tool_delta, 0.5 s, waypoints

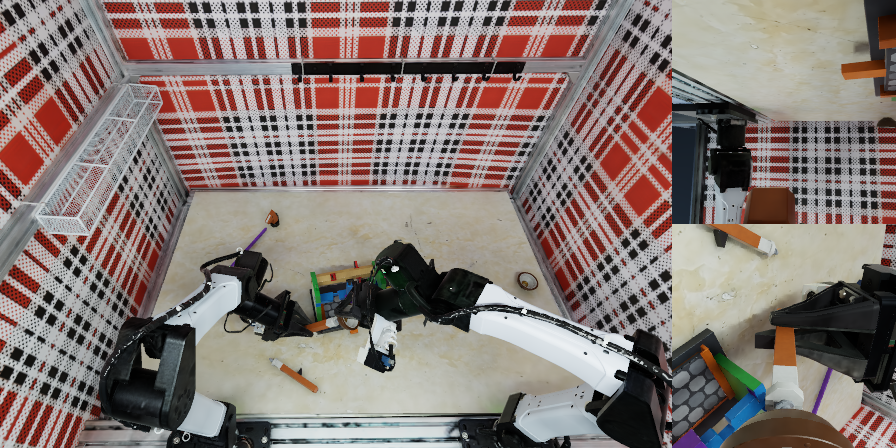R 30 669 308, -69 71 10, -71 -70 7, 55. L -64 763 321, 81 56 -15, 16 2 99, 14. Camera 886, 0 77 64, 100 0 0

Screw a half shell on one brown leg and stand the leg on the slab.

R501499509499499501460 L501500500500500500486
